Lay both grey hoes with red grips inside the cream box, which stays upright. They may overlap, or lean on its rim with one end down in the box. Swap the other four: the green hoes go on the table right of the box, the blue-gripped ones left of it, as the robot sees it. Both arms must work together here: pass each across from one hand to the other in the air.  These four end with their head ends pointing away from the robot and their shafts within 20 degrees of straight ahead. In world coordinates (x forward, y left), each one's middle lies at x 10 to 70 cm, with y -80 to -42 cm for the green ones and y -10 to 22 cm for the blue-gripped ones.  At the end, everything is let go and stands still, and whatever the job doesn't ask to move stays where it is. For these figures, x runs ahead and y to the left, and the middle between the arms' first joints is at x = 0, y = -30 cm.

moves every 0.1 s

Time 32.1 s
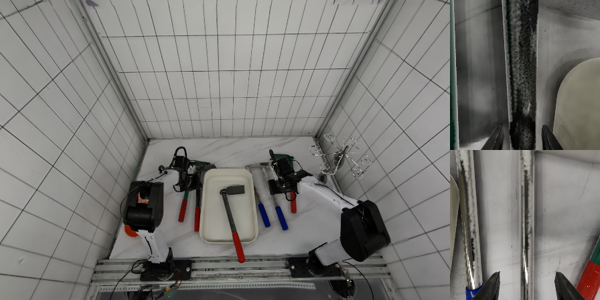C550 R556703358493592538599501515049 L459718370539589523591460503034

R499494503503500501500
R500496501
hold
hold
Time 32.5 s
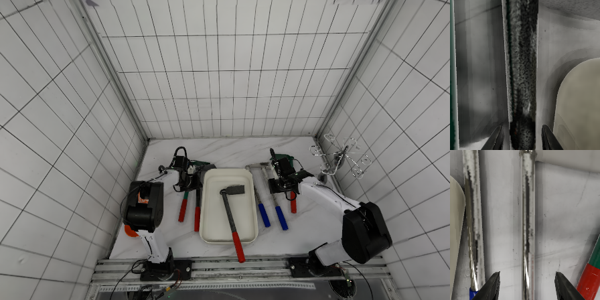C550 R556701359492591540599502516049 L459718370539589523591460503034

R501502499
hold
hold
R500507503501501500500 L501501500500500500465
R499512507503501501500 L502503500500500500465
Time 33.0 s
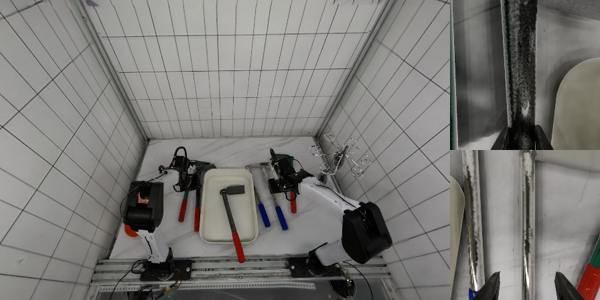C550 R556701359492591540599502516049 L459718370539589523591459503022

R498529509504501502500 L501503500500500500478
R498543512505502502500 L500503500500500500478
R499547509502502501500 L503493506503500498478
R500542506500501500500 L505483511506501496490
